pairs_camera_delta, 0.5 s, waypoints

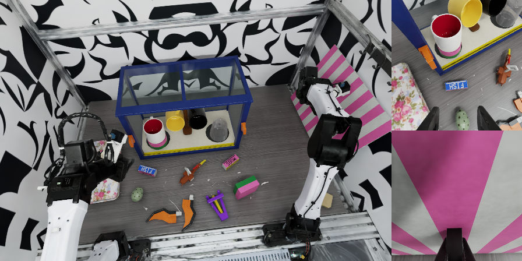R 549 -97 905, 79 23 56, 13 84 -53, 14. L -236 97 726, 30 -15 94, 92 32 -24, 40. Camera 889, -3 -56 -83

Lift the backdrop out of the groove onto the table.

R: position x=+5 y=+2 z=-9 rotation rx=-1.1 ry=+3.0 rz=-0.5 grip=-14 | L: position x=+0 y=+0 z=+0 rotation rx=-0.2 ry=+0.1 rz=+0.0
